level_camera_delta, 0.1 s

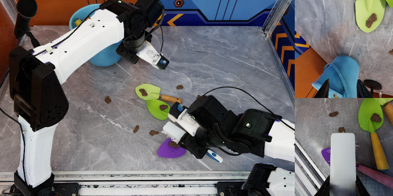R 114 623 259, -39 88 28, 64 4 77, 32. L -40 531 526, -3 88 47, -55 38 -74, 43. Camera 720, 0 84 55, 100 0 0

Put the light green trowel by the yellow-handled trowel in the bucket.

R500500500500500500468 L555551463483492489503
